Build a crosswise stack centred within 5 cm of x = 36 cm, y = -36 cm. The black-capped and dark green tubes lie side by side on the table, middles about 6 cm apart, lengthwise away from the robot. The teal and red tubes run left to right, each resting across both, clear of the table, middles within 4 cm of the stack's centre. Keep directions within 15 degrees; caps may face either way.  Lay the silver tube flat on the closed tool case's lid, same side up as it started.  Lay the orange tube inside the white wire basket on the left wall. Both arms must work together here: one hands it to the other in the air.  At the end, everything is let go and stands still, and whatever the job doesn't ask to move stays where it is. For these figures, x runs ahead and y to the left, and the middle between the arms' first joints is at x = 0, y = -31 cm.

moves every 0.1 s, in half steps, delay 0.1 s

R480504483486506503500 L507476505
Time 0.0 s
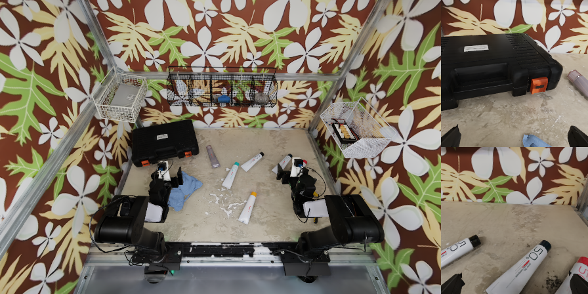C552 R586691377498520598600496503094 L438693370499520598600496502094

R460508466474510507500 L517452511
R428514434450520512495 L548426527493494499500
R416528415428534517495 L576418538483486497500
R415552395405546517491 L601474543467480497500
R425576376389554512491 L602536537455470500500
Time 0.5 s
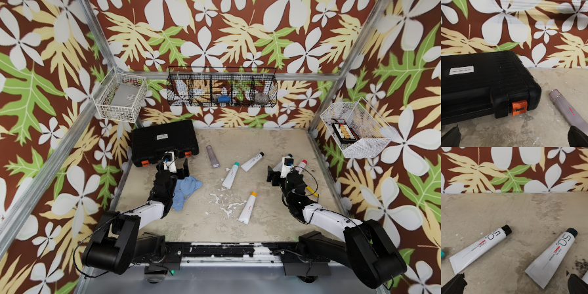C552 R568686369494535594600505504088 L450677375503517599600494498094

R430590354378560508491 L593598533445464503495
R423582337375562506491 L587614529448460504495
R421564334379562506491 L581600530454454501491
R427552331383564504491 L584588531457454500491
R456542354404556502491 L580586529459456499491
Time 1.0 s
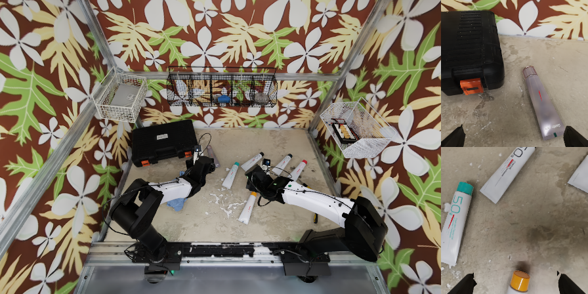C552 R542695351502583556597511481071 L478692384491546588599496512084

R489534378424546496491 L574590521458458501491
R515518416450532494493 L546584506464464505491
R517506446470520493500 L528570497470472507491
R516500469483512493500 L496544484480480510492
R512496480490508494500 L484522486489486510495
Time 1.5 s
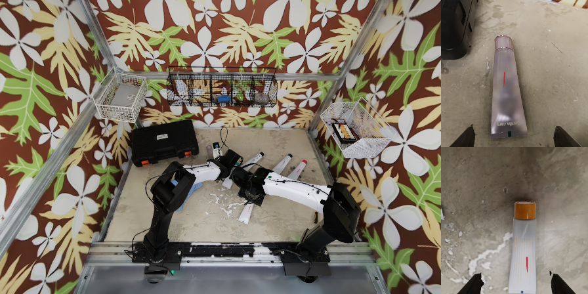C552 R536700336506597522591503459060 L495706391479564574596497529068

R511496487494504492500 L482508487496490509500
R511496490495502494500 L487502493497492508500
R509496491496502493500 L489500497499494507500
R508498494 L490498498500496509500
R504500495 L493500499501496506500
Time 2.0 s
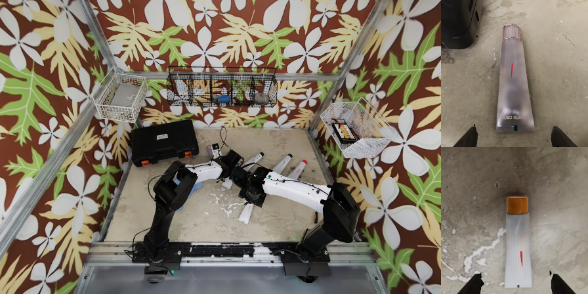C552 R537700334509598518590500456060 L494707389475566571594499534065

L495502498501498506500
hold
hold
hold
hold
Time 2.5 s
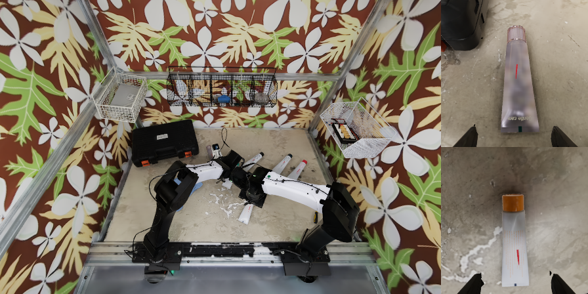C552 R537700333510598517590499456060 L493707389473565571594502535065

hold
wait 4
R501530506 L497510520
R500560509 L491520540
R504592512 L486534565499498498500
R507610514500498500500 L478542581
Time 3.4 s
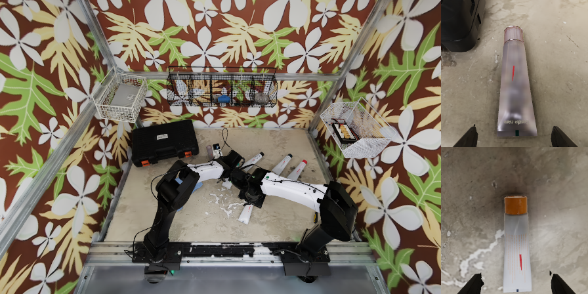C552 R537704334511598518590498456060 L493709392472565571594502534065

R503592519 L476544580
R499570525504498507500 L479544569
R496542522505496509495 L491536552500504496500
R497528515504496507495 L499528541500506496500
R499518507502496504491 L502518530502506495495
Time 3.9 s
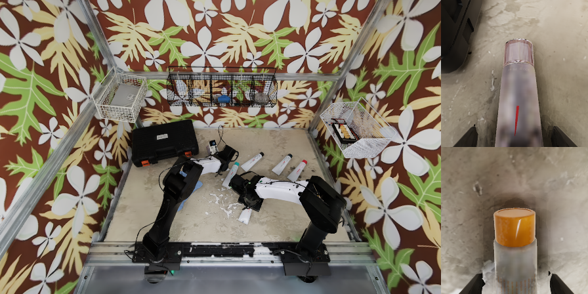C552 R538719336511598518590498456057 L488718404469565569593504537065

R504514503500498500492 L501510524502504495495
R508512498497498499495 L500504518502504495491
R510510497 L502502513500502496492
R508510498 L501502511500502496495
R508510498 L500502509
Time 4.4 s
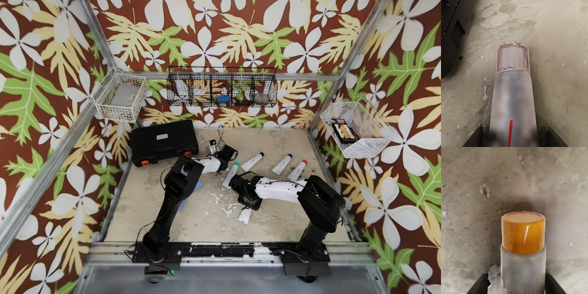C552 R537720337509598519590500457048 L488720407471564571593503536053

R508508498 L499506507
R507506496 L500506504
R503504496 L500504504
hold
hold
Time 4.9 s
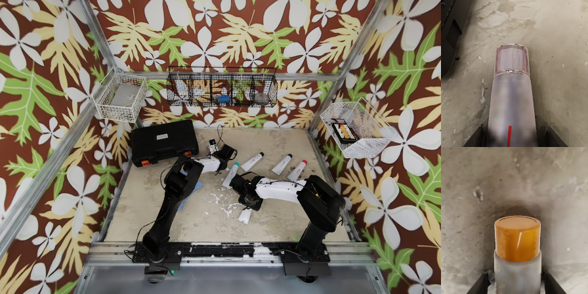C552 R538721337510598518590499457048 L488721408472565570593502536053

hold
hold
hold
R498500496500500500495 L499500498500500500495
R500500496500500500495 L501500497500500500495
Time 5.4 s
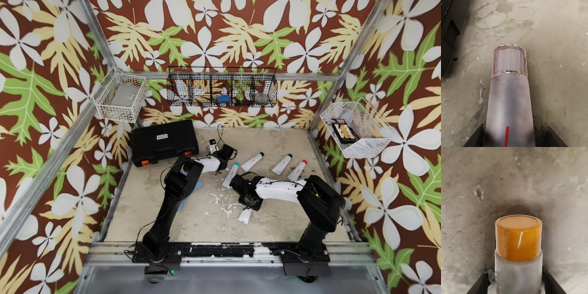C552 R538721336510598518590499457047 L488720408472565570594501535052

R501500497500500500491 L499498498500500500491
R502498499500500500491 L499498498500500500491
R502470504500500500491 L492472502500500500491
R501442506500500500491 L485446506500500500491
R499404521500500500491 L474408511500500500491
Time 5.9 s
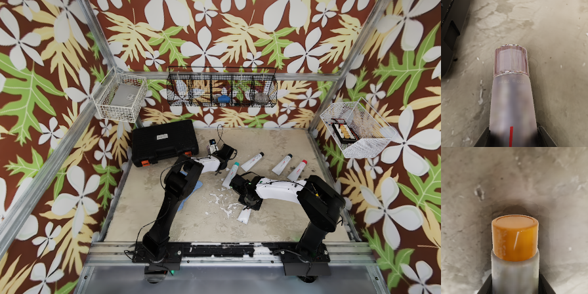C552 R539720336510598517590498457034 L488720408472566570594502535038

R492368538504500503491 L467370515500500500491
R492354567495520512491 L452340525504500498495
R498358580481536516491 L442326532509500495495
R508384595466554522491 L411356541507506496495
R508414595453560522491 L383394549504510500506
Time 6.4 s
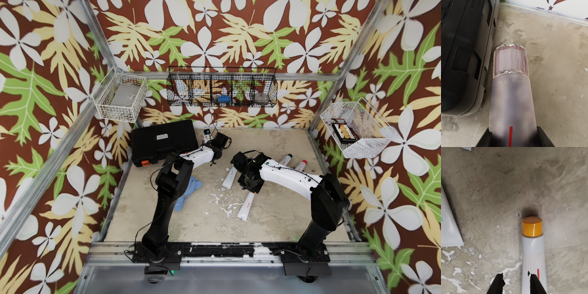C552 R535697351503599516584506447021 L479704413472567569593502536036

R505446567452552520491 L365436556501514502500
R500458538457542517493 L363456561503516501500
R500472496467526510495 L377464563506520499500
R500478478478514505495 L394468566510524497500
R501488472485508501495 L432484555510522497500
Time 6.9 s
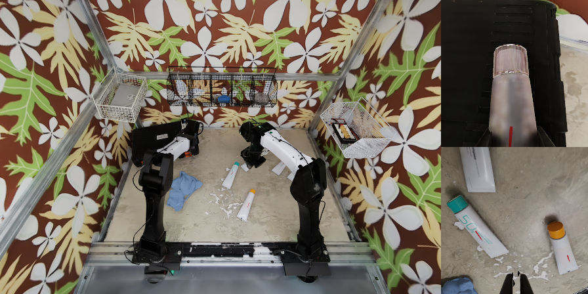C552 R535688368493600497565503424003 L448698424473569567594503535036

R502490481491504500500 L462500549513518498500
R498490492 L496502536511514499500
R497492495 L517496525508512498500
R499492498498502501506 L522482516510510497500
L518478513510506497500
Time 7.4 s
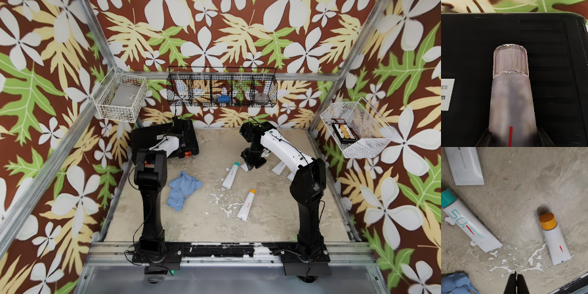C552 R536686365493599492563499423000 L438701429477569569596502529036

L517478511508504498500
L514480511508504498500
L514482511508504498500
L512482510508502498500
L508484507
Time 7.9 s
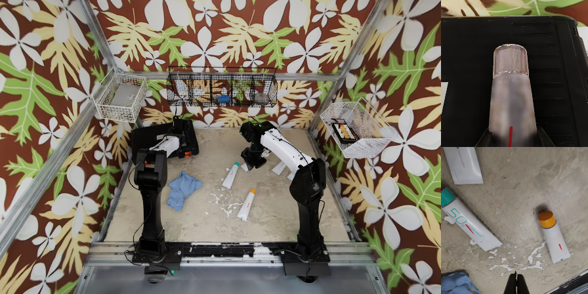C552 R536686365493599492563498422000 L439700430479568571596501527036

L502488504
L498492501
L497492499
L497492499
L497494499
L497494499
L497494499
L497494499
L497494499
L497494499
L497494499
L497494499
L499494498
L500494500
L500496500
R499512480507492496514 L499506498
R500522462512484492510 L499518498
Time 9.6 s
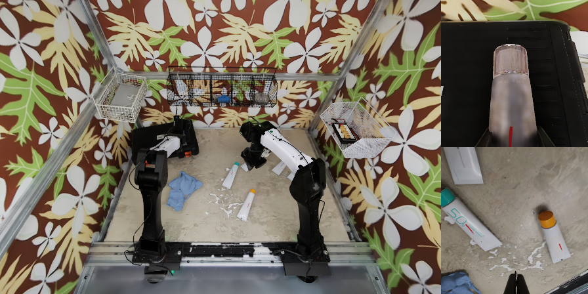C552 R536686365493599492563498422002 L440699431480566572596500527036

R502540425521468485526 L499518498
R499536406534454483519 L499520498
R497534403543448483531 L498520496498500501528
R496536414546446485520 L498520496496500502528
R497532445543456487519 L500498487496500502517
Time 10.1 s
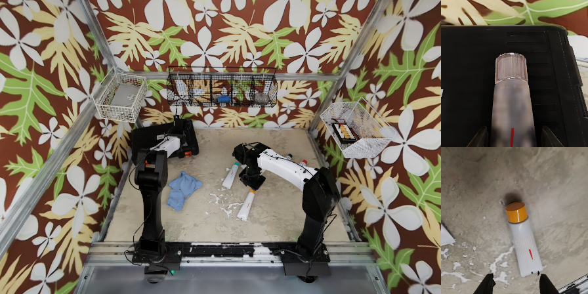C552 R536697343506600498580494440044 L440698432480565574596499527055

R499526467536466491510 L502480479494500501500
R497510499529482496506 L508448462494500501500
R502498513522492500500 L513424446492500502500
R504490516516498501500 L535436406500520500500
R506490512512498501500 L555464366507540501500
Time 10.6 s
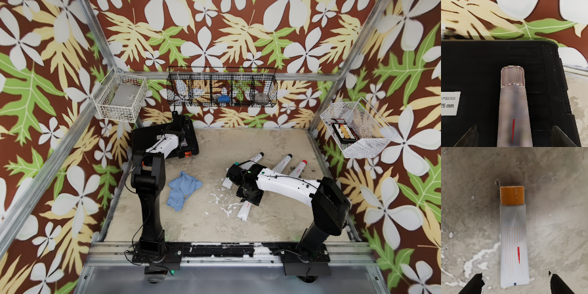C552 R535703336511598514589497455059 L441683427481561577596498526064

R508490507510498502500 L570500338511556499500
R508490507507498501500 L582500350520564499500
R506492504507498501500 L592488365528568497500
R504496503 L597478365531570495500
L598474362532572497500
